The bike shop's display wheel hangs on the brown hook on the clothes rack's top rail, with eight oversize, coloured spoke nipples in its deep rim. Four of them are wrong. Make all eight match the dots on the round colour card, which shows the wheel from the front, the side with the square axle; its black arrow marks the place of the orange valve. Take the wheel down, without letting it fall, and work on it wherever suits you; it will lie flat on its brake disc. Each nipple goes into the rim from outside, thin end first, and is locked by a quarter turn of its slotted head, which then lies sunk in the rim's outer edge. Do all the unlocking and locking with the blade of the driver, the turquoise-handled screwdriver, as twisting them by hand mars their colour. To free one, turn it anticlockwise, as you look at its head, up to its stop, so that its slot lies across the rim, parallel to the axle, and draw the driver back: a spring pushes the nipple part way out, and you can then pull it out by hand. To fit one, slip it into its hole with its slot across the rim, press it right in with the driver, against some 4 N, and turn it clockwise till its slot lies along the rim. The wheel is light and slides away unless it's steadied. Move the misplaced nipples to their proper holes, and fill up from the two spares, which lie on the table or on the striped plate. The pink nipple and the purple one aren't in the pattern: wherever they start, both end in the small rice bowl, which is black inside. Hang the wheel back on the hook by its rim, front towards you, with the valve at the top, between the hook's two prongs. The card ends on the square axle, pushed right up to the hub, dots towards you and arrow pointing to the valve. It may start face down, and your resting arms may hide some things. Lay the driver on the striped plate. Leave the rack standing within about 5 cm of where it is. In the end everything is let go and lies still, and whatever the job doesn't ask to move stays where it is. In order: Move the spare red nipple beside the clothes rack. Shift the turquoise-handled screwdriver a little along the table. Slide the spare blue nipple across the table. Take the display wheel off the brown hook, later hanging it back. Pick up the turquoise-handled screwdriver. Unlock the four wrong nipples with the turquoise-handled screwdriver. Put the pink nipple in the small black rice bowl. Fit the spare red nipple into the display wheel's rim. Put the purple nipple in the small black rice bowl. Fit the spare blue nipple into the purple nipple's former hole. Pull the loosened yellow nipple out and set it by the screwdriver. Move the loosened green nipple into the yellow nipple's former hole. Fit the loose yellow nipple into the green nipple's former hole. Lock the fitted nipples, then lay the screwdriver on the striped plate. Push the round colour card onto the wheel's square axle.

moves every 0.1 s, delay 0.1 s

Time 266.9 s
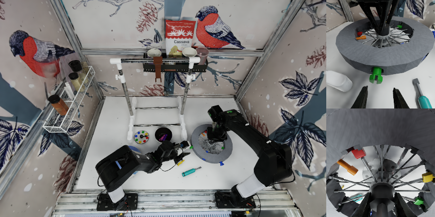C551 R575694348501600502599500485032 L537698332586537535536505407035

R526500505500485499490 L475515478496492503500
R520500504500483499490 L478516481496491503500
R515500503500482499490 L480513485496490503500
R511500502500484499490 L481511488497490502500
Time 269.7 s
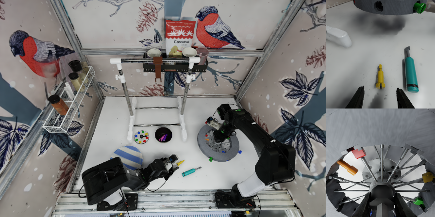C551 R584694349500600504580498560032 L522708318576547545551500414043

hold
hold
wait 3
L503504501
L505508503
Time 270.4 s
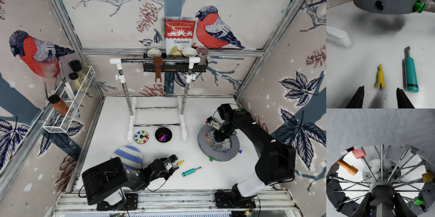C551 R584694349500600504580498560032 L522708318576547545551500414043

L509514505
L512516507
L515511509
L515502509502500497500
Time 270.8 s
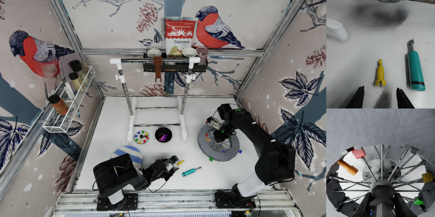C551 R584694349500600504580498560032 L523716318574551544551500414043

L512500508502500496495
L510501506502500497495
L507506504
L507506504
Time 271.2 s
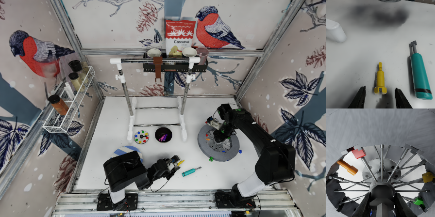C551 R584694349500600504580498560032 L525717320575549544551500414039

L507502504
L507503504
L506504504
L504505503
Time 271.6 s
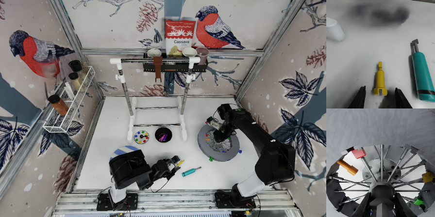C551 R584694349500600504580498560032 L526719320575548545551500414039

L504502503
L504499503
L503500502
L503501502
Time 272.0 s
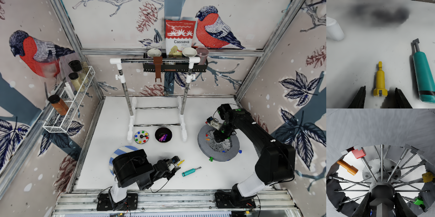C551 R584694349500600504580498560032 L526719320576548545551500414039

L503501502
L503502502
L502502501
hold
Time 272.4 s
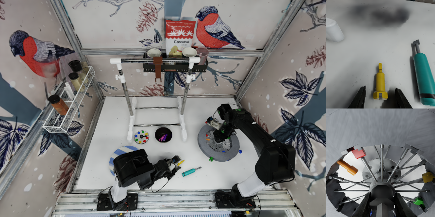C551 R584694349500600504580498560032 L527719321576548545551500414039

hold
hold
hold
L500500500500500500461
L500500500500500500461
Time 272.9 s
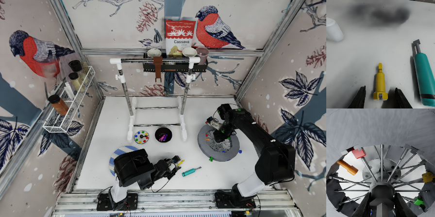C551 R584694349500600504580498560032 L527719321576548545551500414018

L500500500500500500482
L500500500500500500483
L500500500500500500483
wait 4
L499496500
L499492500
L500480500
L501469501
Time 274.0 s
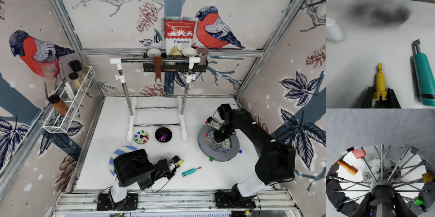C551 R584694349500600504580498560032 L527718321576548545551500414018

L507462508501505500490
L511465514501509501490
L517472520502516504490
L520476523502521505490
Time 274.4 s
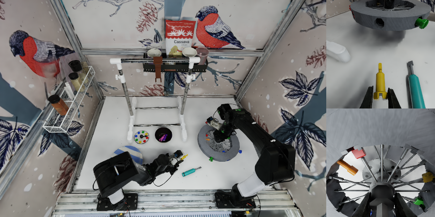C551 R584694349500600504580498560032 L531703327580541544548502412018

L524478519502524505490
L526479514502525504490
L520493502500520505490
L513505494498515506490
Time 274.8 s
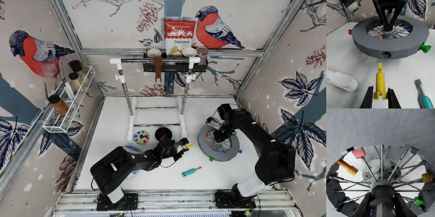C551 R584694349500600504580498560032 L540692337587539532532508405018

L507510491497510505490
L506507494497507504490
L506502497498505502490
L506500498499504501490
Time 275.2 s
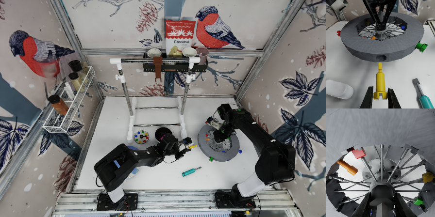C551 R584694349500600504580498560032 L542694336587543526525507404018

L507500498499503501490
L505501498499503501490
L503500498
L501500497
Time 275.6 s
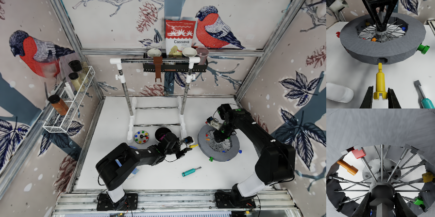C551 R584694349500600504580498560032 L543694337587543526525507403018

L501500497
L501500497
L501500497
L501500497
L501500498
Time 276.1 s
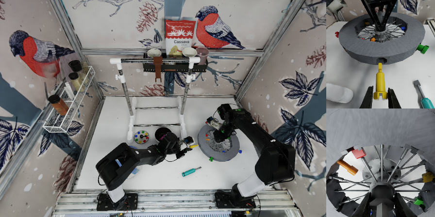C551 R584694349500600504580498560032 L544694337587543524524507403018

hold
hold
hold
hold
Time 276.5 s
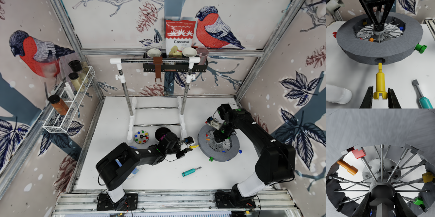C551 R584694349500600504580498560032 L544694336587543523523506403018

R496500500 L500500501
R493500499500499500490 L500501501
R490500499 L500501500
R488500498500498500490
R487500498
R488500498
R489500498
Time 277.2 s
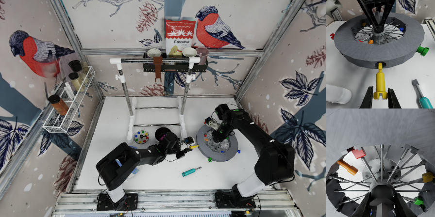C551 R581694348500600504579497562032 L544695336587544523523506403018

R489500498
R491500498
R494500499
R496500499
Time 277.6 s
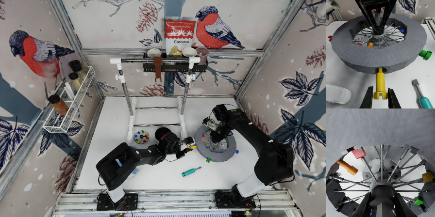C551 R579694348500600504579497562032 L544695336587544523523506403018

R497500500
R497500500
R497500500
R497500500
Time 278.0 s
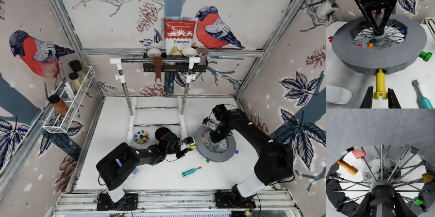C551 R579694348501600504579497561032 L544695336587543523523507403018

hold
hold
hold
hold
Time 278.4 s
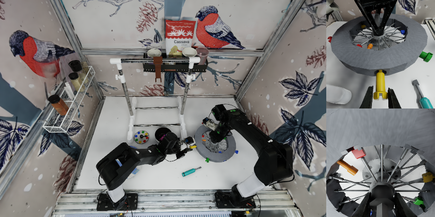C551 R578694348501600504579497561032 L544695336587543523523507403018

hold
R496500499
R493500498
R491500498
R491500498500499501490
R491500498
R491500498
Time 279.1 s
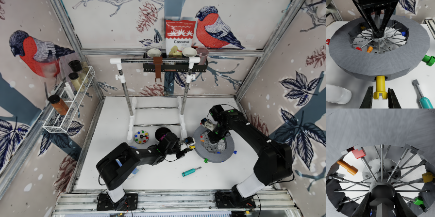C551 R575694347501600504578497562032 L544695336587543523523507403018

R492500498
R495500499
R498500499
hold
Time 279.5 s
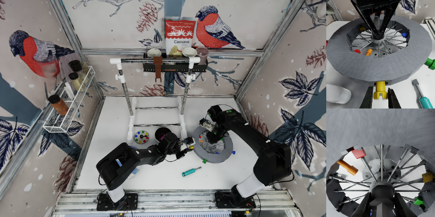C551 R573694347501600504578497562032 L544695336587544523523506403018

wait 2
L500499501500500500516
L500499501500500500516
L500499501500500500514
hold
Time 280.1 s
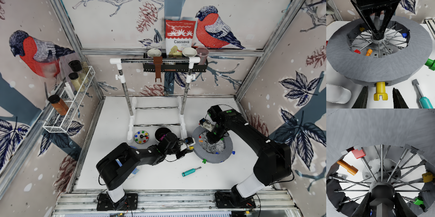C551 R573694346500600504578498562032 L544695336587544523523506403032

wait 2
L495499499
L491500498
R504500501 L484503488499499500500
R509500502 L478506479499498500500
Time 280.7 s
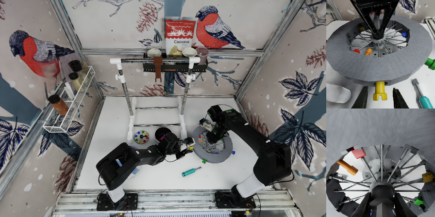C551 R573694347500600504578498562032 L542696335587545523523506403032

R517500503500495499490 L481508469498497499506
R523500505501489499490 L490509465498495499506
R527500505501485499490 L496511463498494499500
R523500504501482499490 L497511466498492499500
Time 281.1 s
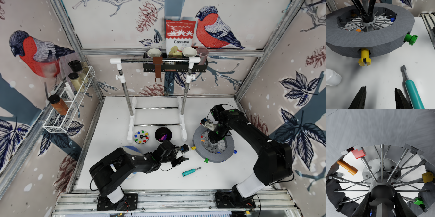C551 R578694348500600504575498566032 L538702323585547522523503403038

R517499502500482499490 L496509474499491498500
R512499501501483499490 L496505481499490497500
R509498501500485499490 L497502486499491497500
R508498501500488499490 L497501490499491497500
